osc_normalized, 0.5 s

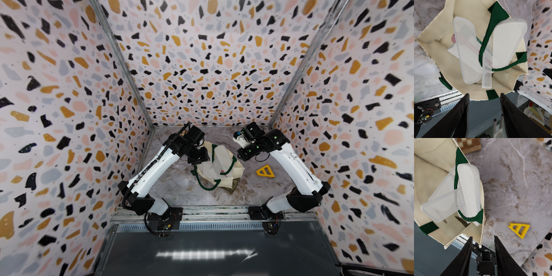R 234 -136 297, 29 20 -94, 55 -84 -1, 36. L 208 68 286, 15 -46 -87, 1 -88 47, 48. Camera -131 66 885, 64 -2 -77, -1 -100 1

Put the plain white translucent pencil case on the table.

[0.004, -0.006, 0.000, -0.003, -0.011, -0.006, 0.24, 0.003, 0.000, 0.002, 0.004, -0.002, -0.001, -0.01]
